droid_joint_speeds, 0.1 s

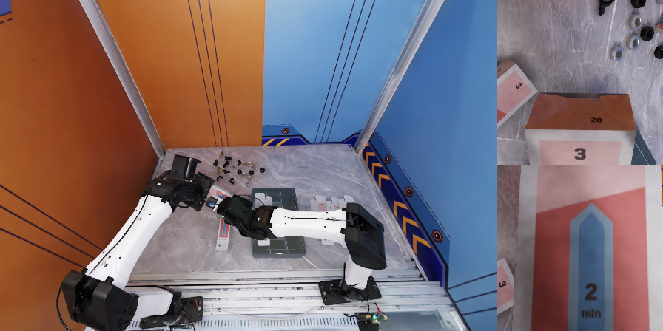R joints 64 102 75 -15 38 -19, 299 74 182, 81 25 -53, 57 -51 64, 48. L joints -22 78 75 -50 4 -75, 325 164 235, 53 -28 -80, 62 -52 59, 67. Camera -123 35 847, 67 -4 -74, -10 -99 -3

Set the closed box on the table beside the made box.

[0.00, 0.00, 0.00, 0.00, -0.01, 0.00, 0.62, 0.00, 0.05, -0.05, 0.12, 0.00, -0.01, 0.29]
